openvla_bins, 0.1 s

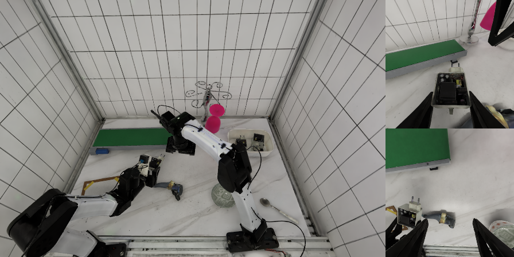R -53 111 846, -3 53 85, 99 11 -4, 80. L -193 188 863, 31 -38 87, 94 24 -23, 59. Camera 860, -2 -67 -74

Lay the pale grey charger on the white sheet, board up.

126 132 127 132 117 116 195 110 130 128 128 129 129 123
